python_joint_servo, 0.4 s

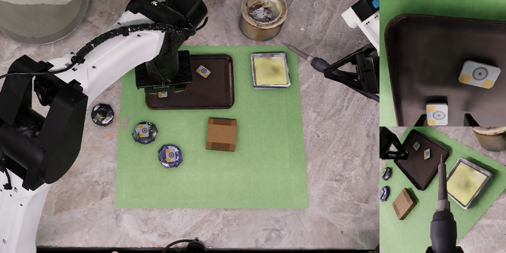R joints -11 105 72 -55 -51 -43, 350 -240 124, 18 76 -63, 60 -59 -54, 18. L joints -33 131 102 -62 0 -40, 361 60 25, 0 0 -100, 11 -99 0, 34. Camera 0 5 859, 32 1 -95, 0 -100 -1
right.servo_j([-0.187, 1.832, 1.255, -0.967, -0.893, -0.751])
right.gripper.move(0.018)
left.servo_j([-0.576, 2.282, 1.784, -1.080, 0.004, -0.701])
left.gripper.move(0.034)

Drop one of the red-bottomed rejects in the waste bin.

right.gripper.move(0.000)
left.servo_j([-0.576, 2.290, 1.786, -1.076, 0.004, -0.692])
